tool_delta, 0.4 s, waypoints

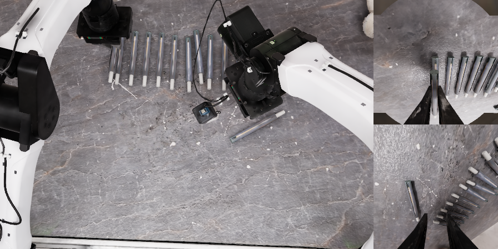R 114 768 326, -7 98 16, -48 -17 86, 35. L -151 794 462, 8 100 0, 99 -8 -7, 13. Camera 838, 0 94 33, 100 0 0

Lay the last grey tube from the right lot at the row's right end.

R499448509522501499501 L509477506510503497487
